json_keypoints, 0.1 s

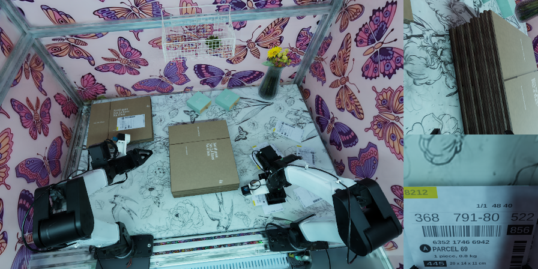R 168 -237 19, -3 -1 -100, 99 12 -3, 76. L 325 238 89, 55 -71 -45, -11 -59 80, 49. Camera -82 12 876, 53 0 -85, -4 -100 -3
{"right": {"points": [171.4, -236.2, 138.8, 120.8, -243.2, 20.1, 215.8, -231.4, 17.5]}, "left": {"points": [259.6, 322.7, 142.5, 321.7, 217.6, 116.2, 329.3, 258.6, 61.2]}}

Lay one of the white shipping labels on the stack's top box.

{"right": {"points": [174.9, -235.0, 147.5, 127.5, -240.7, 28.1, 219.4, -229.3, 26.9]}, "left": {"points": [263.4, 320.6, 129.9, 310.9, 205.4, 124.5, 315.7, 230.3, 61.5]}}
